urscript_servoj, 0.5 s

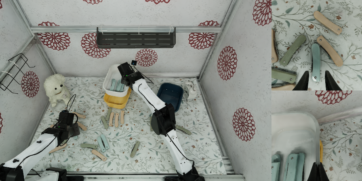R joints 31 143 146 -55 23 38, 559 -28 185, 73 -1 -69, -17 -97 -17, 6. L joints -8 66 31 -26 -16 -22, 266 309 69, 51 17 -84, 31 -95 -1, 28. Camera -130 -62 893, 64 0 -77, 0 -100 0
servoj([0.5485, 2.4971, 2.5414, -0.9645, 0.3957, 0.6671]) # right
rq_move(239) # right
servoj([-0.1462, 1.1537, 0.5433, -0.4608, -0.2799, -0.3792]) # left
rq_move(181) # left

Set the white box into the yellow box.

servoj([0.5966, 2.5549, 2.5969, -1.0492, 0.4837, 0.7478]) # right
rq_move(255) # right
rq_move(183) # left
